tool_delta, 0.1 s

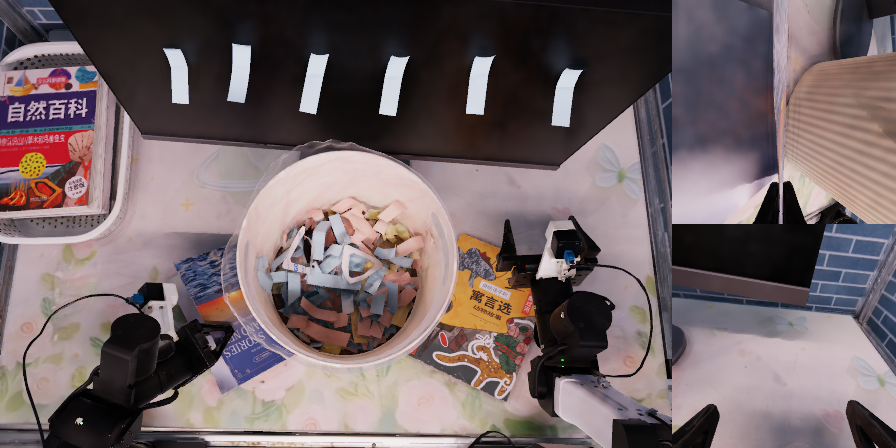R 311 826 207, 0 21 98, 100 -10 2, 89. L -169 844 47, 55 71 44, 62 -70 34, 2. Camera 938, 0 97 25, 100 0 0

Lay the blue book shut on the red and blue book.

R500500500 L505502500500503501498
